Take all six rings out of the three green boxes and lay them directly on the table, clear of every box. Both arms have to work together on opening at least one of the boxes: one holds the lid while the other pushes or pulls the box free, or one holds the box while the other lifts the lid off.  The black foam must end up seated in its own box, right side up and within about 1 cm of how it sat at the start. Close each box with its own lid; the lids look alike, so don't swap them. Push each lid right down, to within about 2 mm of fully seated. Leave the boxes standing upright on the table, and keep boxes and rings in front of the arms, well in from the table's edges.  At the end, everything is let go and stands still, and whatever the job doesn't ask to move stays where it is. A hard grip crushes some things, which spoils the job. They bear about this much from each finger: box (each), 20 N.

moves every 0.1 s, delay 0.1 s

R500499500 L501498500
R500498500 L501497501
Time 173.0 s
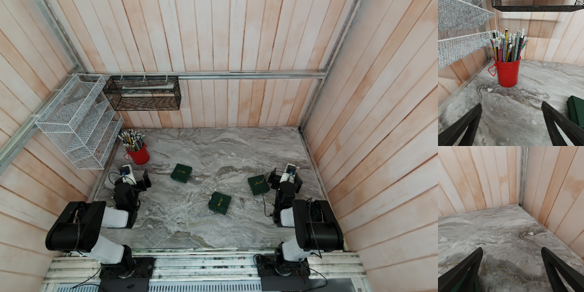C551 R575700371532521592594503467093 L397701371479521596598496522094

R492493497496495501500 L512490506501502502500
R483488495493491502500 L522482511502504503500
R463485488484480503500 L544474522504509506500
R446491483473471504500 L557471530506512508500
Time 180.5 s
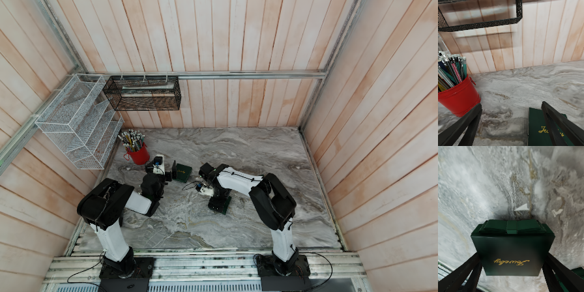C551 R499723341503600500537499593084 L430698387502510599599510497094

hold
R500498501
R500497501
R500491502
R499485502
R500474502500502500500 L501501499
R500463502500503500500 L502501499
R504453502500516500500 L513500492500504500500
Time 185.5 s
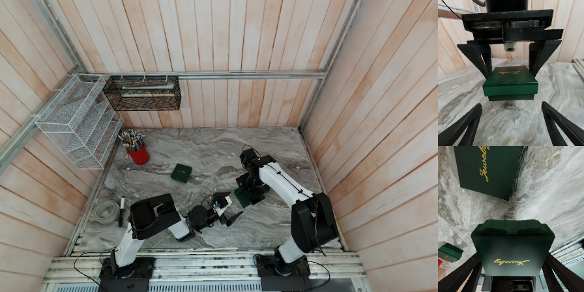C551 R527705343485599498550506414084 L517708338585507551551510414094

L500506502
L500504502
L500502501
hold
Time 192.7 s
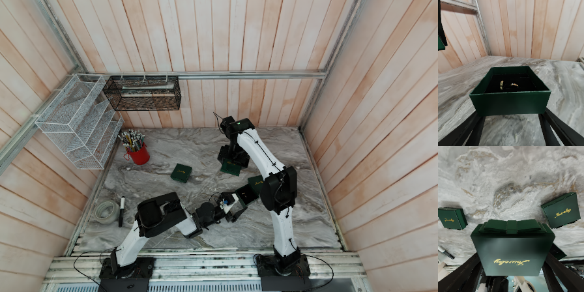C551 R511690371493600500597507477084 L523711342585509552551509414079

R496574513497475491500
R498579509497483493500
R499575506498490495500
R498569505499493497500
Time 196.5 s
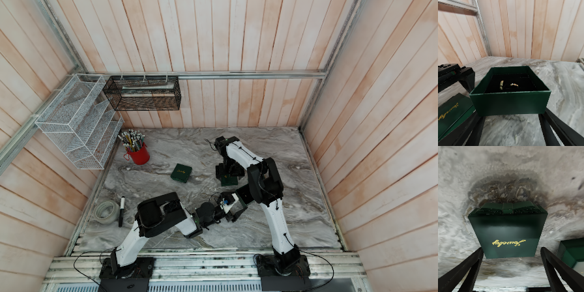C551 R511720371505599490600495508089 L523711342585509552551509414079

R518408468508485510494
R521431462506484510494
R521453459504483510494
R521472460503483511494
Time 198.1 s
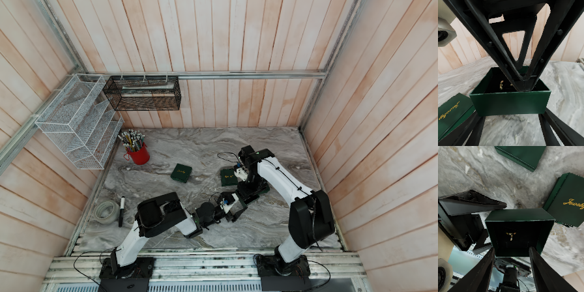C551 R528700339493599490586511550054 L523711342585509552551509414079

R494483508508501508494
R494483508507501508494
R495485506506501507494
R496490505504501504494
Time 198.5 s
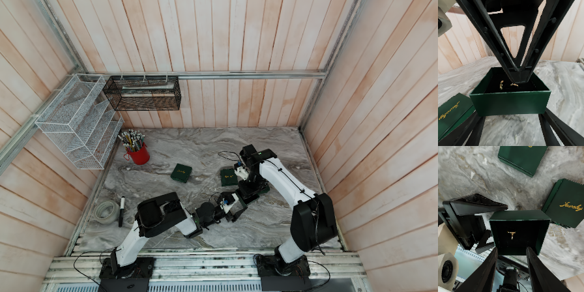C551 R528698340489599494585513550045 L523711342585509552551509414079

R497495504502500502494
R498497504501500501494
R499497503501500501494
R499498503501500500494
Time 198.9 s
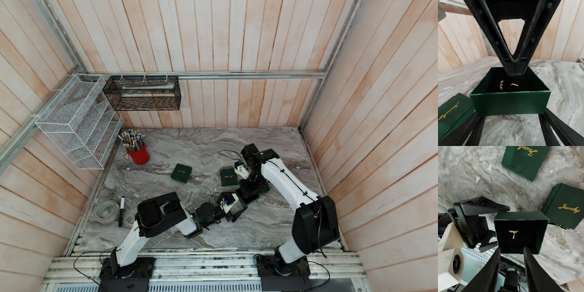C551 R527696340486599496585514550036 L523711342585509552551509414079

R500500501500500500494
R500500501500500500494
R501500500500500500494
R500500500500500500494
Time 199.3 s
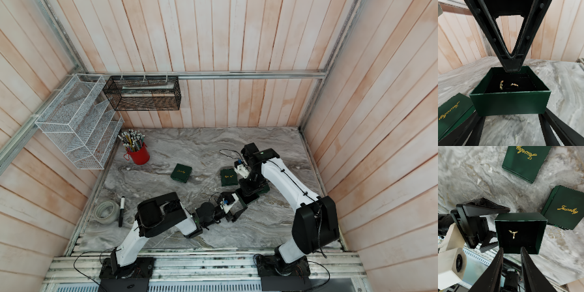C551 R527696341485599497585514550027 L523711342585509552551509414079

R500501500500500500494
R500501500500500500494
hold
hold
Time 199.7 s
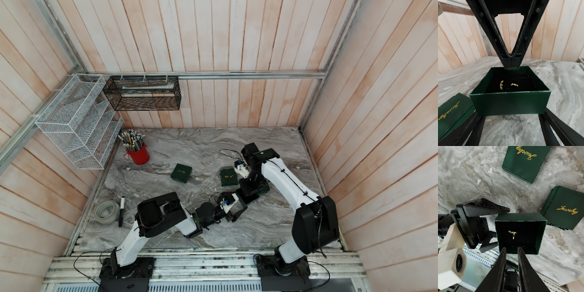C551 R527696341485599497585514550019 L523711342585509552551509414079

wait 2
R501501500500499500500
R502501500500497500500
R502506500500495500500
R502510500500494500500
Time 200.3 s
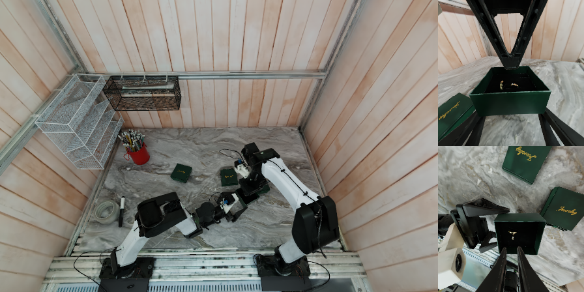C551 R527696341485599497584514552018 L523711342585509552551509414079

R499517499499495500500
R498523497498497499500
R498524497
R497523497
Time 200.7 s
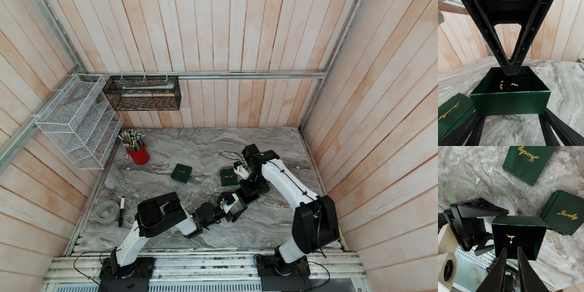C551 R527699342485599498582514555018 L523711342585509552551509414079

R498517498
R498513497
R498510497
R499509496
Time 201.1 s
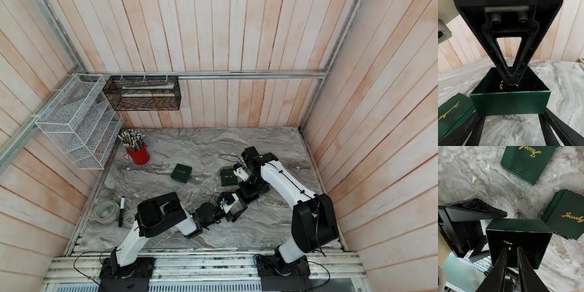C551 R527702342485599498582514555018 L523711342585509552551509414079

R499508495498499499495
R500508494497499499495
R500508494497499499493
R499506495498499499494
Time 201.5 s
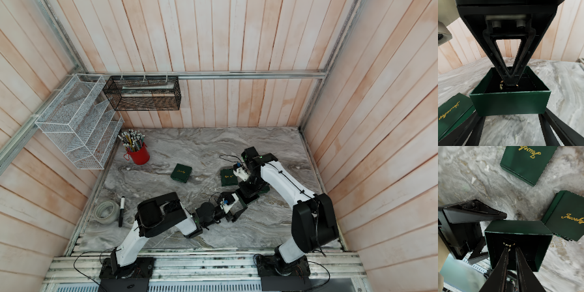C551 R527703342485599498582514555012 L523711342585509552551509414079

R499504497498499499495
R499503498499500499495
R501502499
L500497500
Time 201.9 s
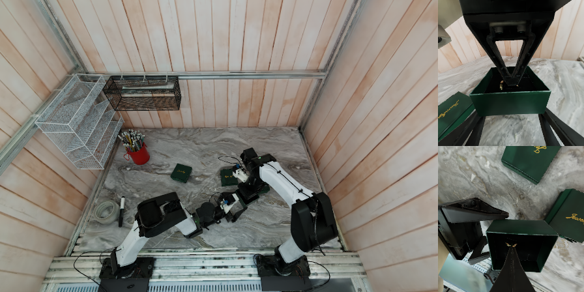C551 R527704341485599497582514556000 L523712342585510552551509414079

L500497500
L500497500
R501500499 L500497500
R501499499 L500497500
R502495500 L500497500
R502492500 L500497500
R503486500 L500497500
R504481500 L500497500
R504482501 L500498500
R504484501
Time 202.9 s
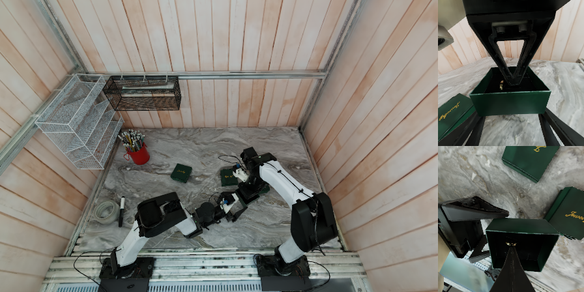C551 R527702341486599496582514555000 L523710342585508552551508415079

R503488502 L499504500
R502489503 L499505500
R501489504503500501500 L499504500
R500489505503500501500 L500504499
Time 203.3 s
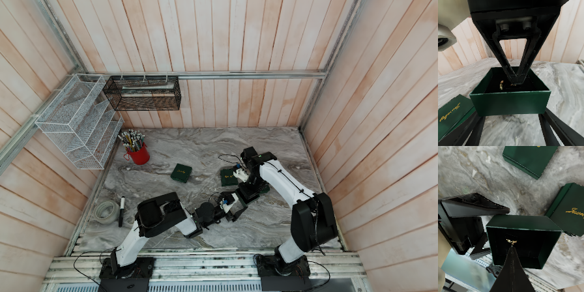C551 R527702340486599494582515555000 L524710342585507552551508415079

R500489505503500501500 L500505499
R501490505503500501500 L499504500
R501494503 L499504500
R502496501 L499503500
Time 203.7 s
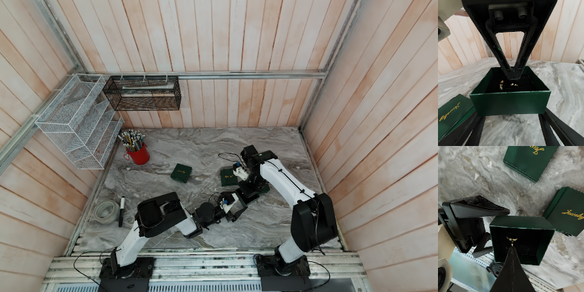C551 R527700341486599495582514555000 L523710342585508552551508415079

R501497500 L500502499
hold
hold
hold
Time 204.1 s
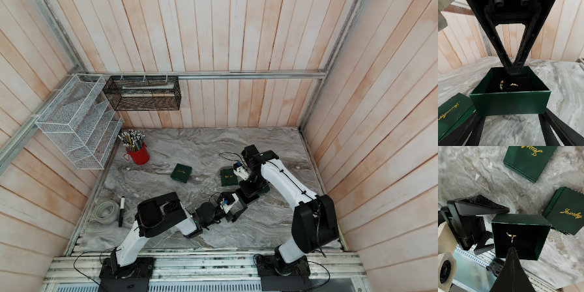C551 R527699341486599496582514555000 L523711342585509552551509414079

hold
R499496502
R499492503
R499483502
R500479499
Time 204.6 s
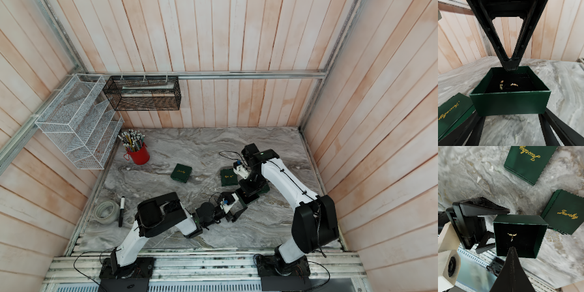C551 R527697342485599498582514556000 L523711342585509552551509414079

R501485496
R502494494497500499500
R503501493497500499500
R502502495
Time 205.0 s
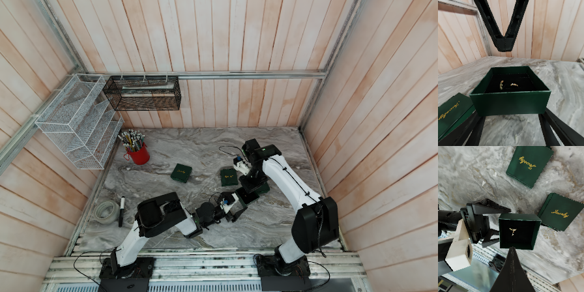C551 R527691342485599498582514556000 L523711342585509552551509414079

R501502497
R500502497
R500502497
R500502497
R500502498
R500503498
R500503498
R500503498
R500502498
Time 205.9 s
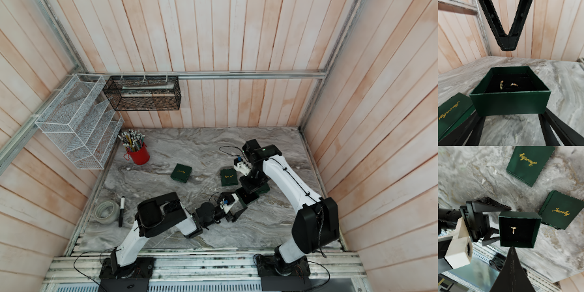C551 R527692341485599497582514556000 L523711342585509552551509414079

hold
hold
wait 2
R500501501500500500506
R500502502500500500506
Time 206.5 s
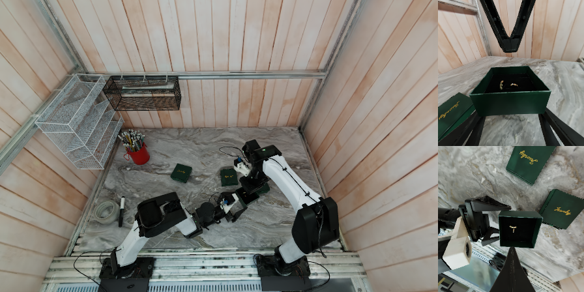C551 R527692341485599497582514555000 L523711342585509552551509414079

R500506502500500500511
R500511502500500500510
R500512502500500500512
R500511503501500500507
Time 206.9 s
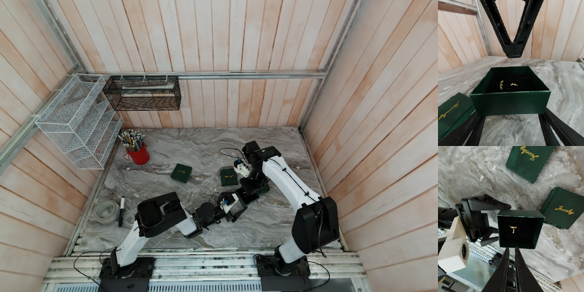C551 R528694340486599495582514555012 L523711342585509552551509414079

R500506505
R500504505
R500501505
R500500505
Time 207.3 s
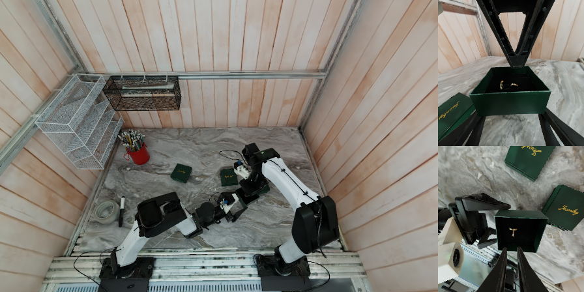C551 R528696340486599495582514555017 L523711342585509552551509414079

R500500504
R500500504
R500500504
R500500503
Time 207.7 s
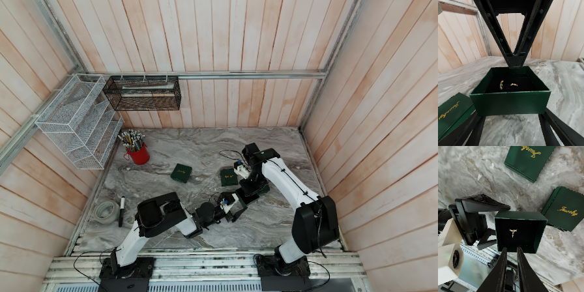C551 R528696340486599496582514555017 L523711342585509552551509414079

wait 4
R500501500499501500500
R500501500499502501500
R500506500499504501500
R498510500498505501500
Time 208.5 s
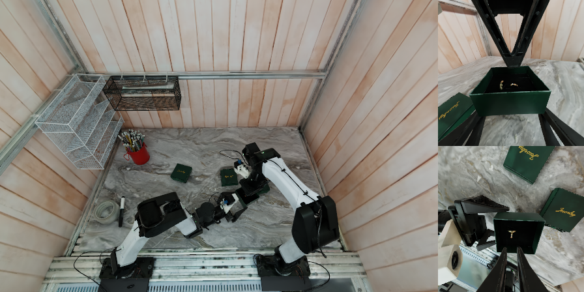C551 R528696341486599497582514555017 L523711342585509552551509414079

R496517499498504501500
R495520500499503501500
R494520500
R494518500
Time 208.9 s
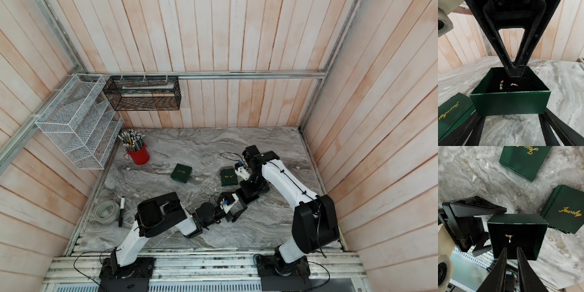C551 R528700341486599496584514553017 L523711342585509552551509414079

R494513501
R495510500
R495506500
R495505499
